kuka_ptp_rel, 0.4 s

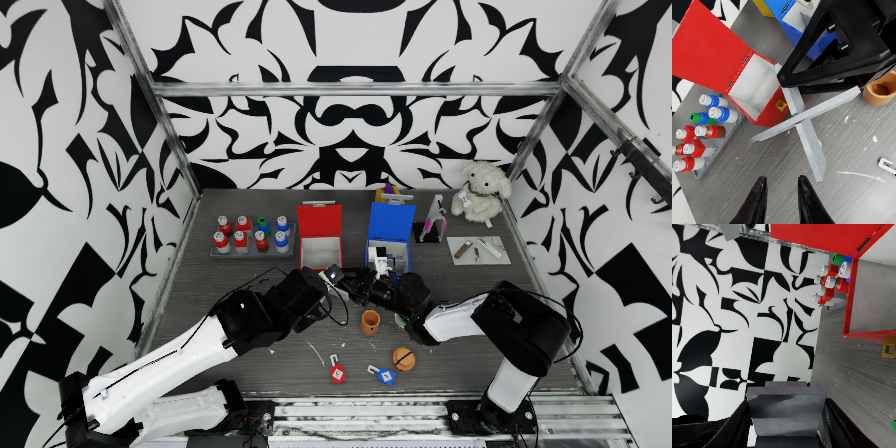R joints 44 101 34 67 -20 81, 283 53 176, 43 90 0, 15 -8 -99, 49. L joints -55 59 60 -52 -26 9, 212 126 224, 66 -21 -72, -67 -61 -42, 20. Camera -128 72 892, 63 -1 -78, -1 -100 1

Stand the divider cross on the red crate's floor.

R: PTP_REL {A1 0.00, A2 0.00, A3 0.00, A4 0.00, A5 -0.05, A6 0.00}
R: GRIP(41.8)
L: PTP_REL {A1 3.38, A2 7.25, A3 7.94, A4 -7.96, A5 8.54, A6 -12.75}
L: GRIP(19.9)
